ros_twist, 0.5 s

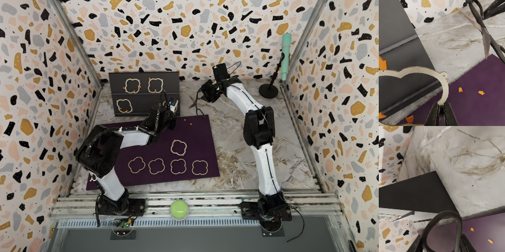R 541 -33 142, 39 58 -71, -46 -55 -70, 39. L 422 107 125, 82 -32 -47, -43 -89 -14, 5. Camera -199 -11 928, 56 4 -82, 3 -100 -2

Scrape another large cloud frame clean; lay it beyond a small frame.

right_twist: {linear: {x: 0.000, y: 0.000, z: 0.000}, angular: {x: 0.00, y: 0.00, z: 0.00}}
right_gripper: {position: 0.000}
left_twist: {linear: {x: -0.032, y: -0.079, z: 0.019}, angular: {x: 0.02, y: -0.06, z: -0.29}}
left_gripper: {position: 0.000}
